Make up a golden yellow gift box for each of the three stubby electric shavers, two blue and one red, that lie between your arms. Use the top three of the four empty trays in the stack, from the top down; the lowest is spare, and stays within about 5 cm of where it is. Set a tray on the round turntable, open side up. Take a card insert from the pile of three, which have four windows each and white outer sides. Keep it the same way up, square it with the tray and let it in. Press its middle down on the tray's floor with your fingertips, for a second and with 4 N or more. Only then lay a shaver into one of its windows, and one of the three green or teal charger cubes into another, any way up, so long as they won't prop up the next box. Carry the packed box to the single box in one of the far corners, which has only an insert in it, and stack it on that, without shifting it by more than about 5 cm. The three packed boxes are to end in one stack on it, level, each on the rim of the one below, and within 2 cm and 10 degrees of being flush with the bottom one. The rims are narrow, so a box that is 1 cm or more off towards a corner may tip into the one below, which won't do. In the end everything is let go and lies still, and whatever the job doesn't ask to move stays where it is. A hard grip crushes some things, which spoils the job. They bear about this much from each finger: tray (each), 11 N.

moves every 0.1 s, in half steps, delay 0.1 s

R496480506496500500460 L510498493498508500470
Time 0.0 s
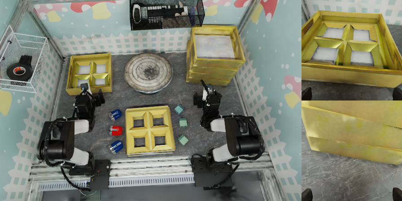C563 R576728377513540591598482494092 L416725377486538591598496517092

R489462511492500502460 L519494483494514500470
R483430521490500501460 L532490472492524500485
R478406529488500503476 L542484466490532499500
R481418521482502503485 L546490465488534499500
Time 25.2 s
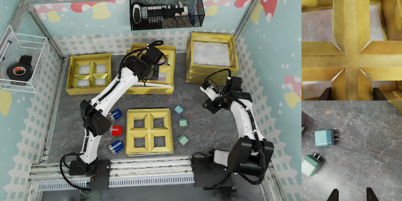C563 R570715352466587535579506561028 L498693385511585551599495487045

L480544529501484512500
L486542529503486510500
L488544531503486510500
L488548531503488510500
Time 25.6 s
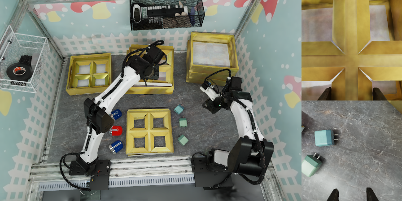C563 R570715352466587535579506561028 L498695387508586551600496492045

L488552531501490510500
L488550529503490510500
L488550529504490508500
L488552527503490510500
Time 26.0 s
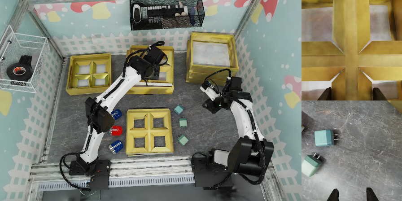C563 R570715352466587535579506561028 L498698388507586551600496493045

L488544527504490508500
L488536525504490508500
L487534523504492508500
L485536523501492510500
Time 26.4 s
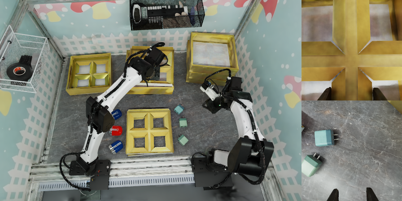C563 R570715352466587535579506561028 L499700389508586551600495493045

L485536521501492510500
L485534521501492510500
L487528517501492510500
L489518511502494506500
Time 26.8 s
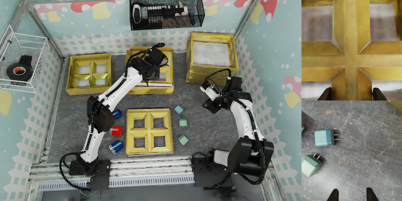C563 R570715352466587535579506561028 L498703391505586551600498494045

L494508506
L496498502
L498494500
L500492500
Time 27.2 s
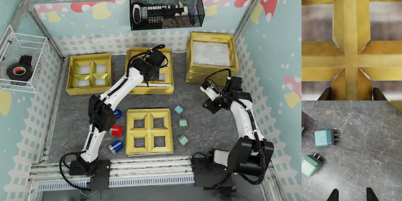C563 R570715352466587535579506561028 L497705392501586551600500497045

L500492498
L500492498
L500492498
L500492498
L500494498
L500494498
L500494498
L500494498
L500494498
L500494498
L500494498
L500494498
L500494498
L500494498
R489504491500506500535 L498500504500498500500
R479508481500514498535 L498506508502496500500
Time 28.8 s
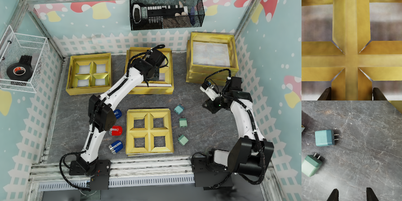C563 R570715352466587535579506561036 L497705392501586552600500497045

R460518464498528496519 L498510508
R449526449496540494500 L500514508
R468520464498536494500 L500514506
R476522470498546492500 L500516506
